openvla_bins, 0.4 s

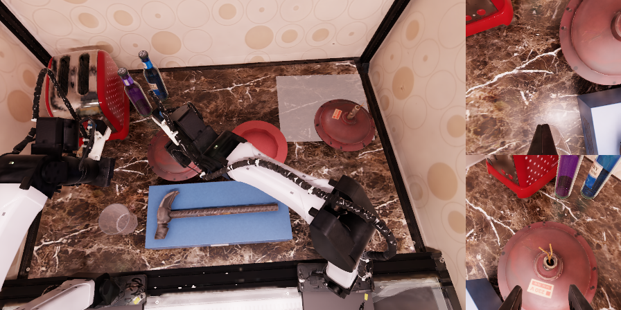R -150 -37 702, -55 -14 83, 63 -72 29, 44. L -320 36 669, 7 3 100, 99 13 -7, 0. Camera 800, -2 -39 -92

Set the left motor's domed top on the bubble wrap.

128 127 128 128 128 128 121 128 128 128 128 128 128 0
